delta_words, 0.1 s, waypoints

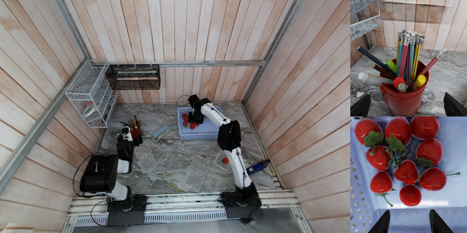R 129 824 614, -9 98 19, 99 10 -7, 53. L -282 770 492, -10 17 98, 99 -3 10, 94. Camera 900, 0 78 63, 100 1 0

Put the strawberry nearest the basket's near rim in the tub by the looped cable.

R left 2 down 1 tipaway 0 open 1 L right 0
